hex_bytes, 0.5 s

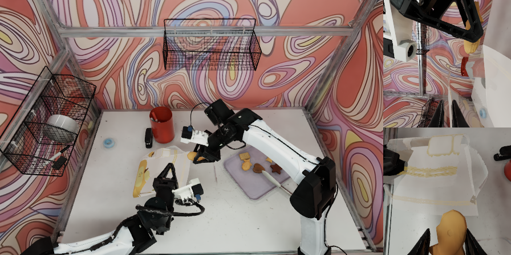R 13 675 423, -61 79 -6, 6 11 99, 43. L -75 652 369, 10 -2 99, 7 100 2, 11. Camera 890, -1 77 64, 100 1 0

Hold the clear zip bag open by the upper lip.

8028047F97FE8097F4FFF800800800800800800FFF
